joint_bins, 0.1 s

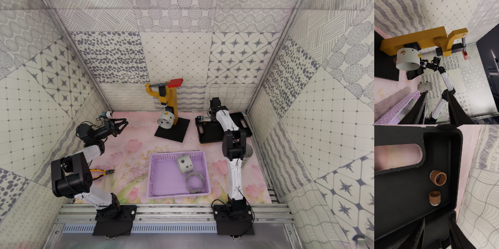R joints 7 137 124 -49 5 -87, 578 -254 89, 47 -4 -88, 88 3 47, 36. L joints 20 94 49 57 76 -90, 399 284 280, 56 -82 7, -19 -5 98, 32. Camera -118 -60 895, 63 -1 -78, 0 -100 1

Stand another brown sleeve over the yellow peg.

127 131 132 127 128 127 96 128 128 128 128 128 128 88
